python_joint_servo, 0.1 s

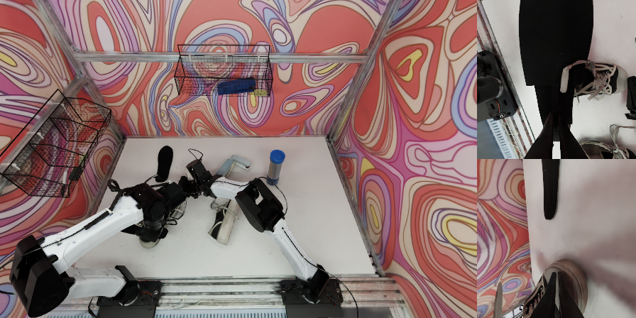R joints 46 143 106 -1 -29 61, 381 209 41, 13 82 -55, 5 -56 -83, 2. L joints -40 76 59 -80 -18 -115, 171 231 136, 10 31 -94, 96 -27 2, 7. Camera -118 -57 873, 63 -1 -78, -1 -100 0
right.servo_j([0.794, 2.503, 1.847, -0.021, -0.501, 1.060])
right.gripper.move(0.002)
left.servo_j([-0.691, 1.326, 1.035, -1.403, -0.321, -2.000])
left.gripper.move(0.007)

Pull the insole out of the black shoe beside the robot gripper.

right.servo_j([0.796, 2.520, 1.837, -0.094, -0.504, 1.057])
right.gripper.move(0.003)
left.servo_j([-0.687, 1.310, 1.015, -1.438, -0.352, -2.001])
left.gripper.move(0.000)
